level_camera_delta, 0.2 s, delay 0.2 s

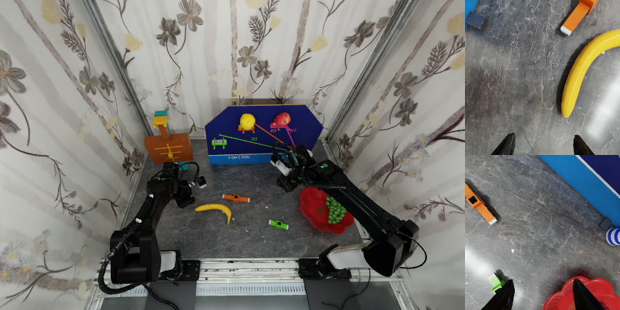R 229 692 424, -17 89 43, 74 -17 65, 56. L -178 796 397, 31 90 30, 46 14 -88, 56. Camera 912, 1 78 63, 100 -1 0

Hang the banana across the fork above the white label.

R502547447482477487495 L512503474478523512499
